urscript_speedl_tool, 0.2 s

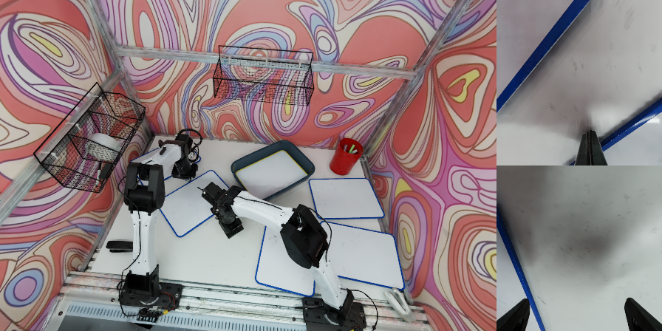R -66 836 378, -12 98 12, 57 17 -80, 86. L -252 867 610, 0 99 11, 99 1 -10, 0. Camera 881, 2 78 63, 100 -3 0

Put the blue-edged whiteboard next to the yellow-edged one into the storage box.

speedl(in_tool([0.000, 0.001, -0.003, 0.02, 0.00, 0.00]), a=5) # right
rq_move(30) # right
speedl(in_tool([-0.046, 0.033, -0.003, 0.02, 0.00, 0.02]), a=5) # left
rq_move(255) # left
